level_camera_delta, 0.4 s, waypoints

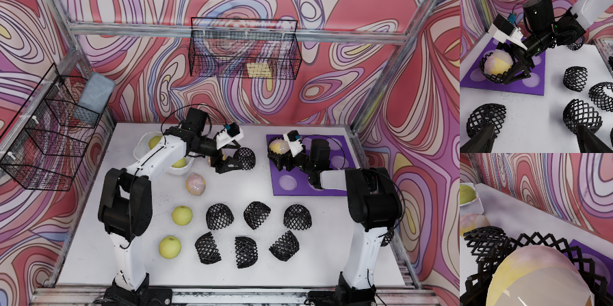R 214 782 634, -64 32 70, 74 2 67, 89. L 45 674 520, 89 46 5, 9 -6 -99, 84. Camera 886, 2 78 62, 100 -3 0

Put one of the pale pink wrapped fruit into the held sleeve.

R530512576504545499489 L486482499505498499499
